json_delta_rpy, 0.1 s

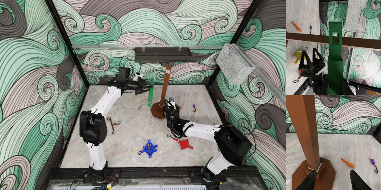R 392 -123 161, 95 -14 -28, -11 -99 12, 57. L 416 19 308, 11 -95 -28, 4 -27 96, 20. Camera -135 75 876, 65 -1 -76, -1 -100 1

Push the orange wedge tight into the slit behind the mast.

{"right": {"position": {"x": 0.2, "y": -6.3, "z": -0.7}, "rotation": {"roll": 0.0, "pitch": 1.0, "yaw": 1.3}}, "left": {"position": {"x": -6.0, "y": -2.7, "z": 5.4}, "rotation": {"roll": -1.0, "pitch": 0.2, "yaw": -1.1}, "grip": 0.00}}
